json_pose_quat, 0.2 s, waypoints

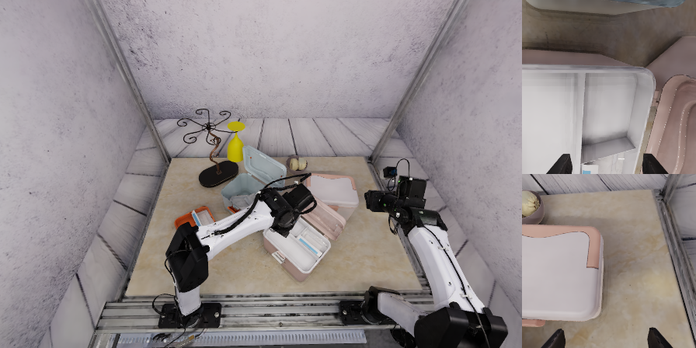R 329 -351 245, 76 -5 -65, -7 -100 0, 61. L 261 -31 184, 34 -21 -92, 72 -57 39, 49. Camera -121 75 900, 65 -2 -76, -2 -100 1
{"right": {"position": [0.329, -0.351, 0.245], "rotation": [0.013, 0.909, -0.030, 0.416], "gripper": 0.061}, "left": {"position": [0.261, -0.031, 0.184], "rotation": [0.171, 0.881, 0.429, 0.108], "gripper": 0.049}}

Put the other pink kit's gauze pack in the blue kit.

{"right": {"rotation": [0.012, 0.908, -0.030, 0.417], "gripper": 0.062}, "left": {"position": [0.235, -0.058, 0.195], "rotation": [0.173, 0.890, 0.412, 0.087], "gripper": 0.050}}
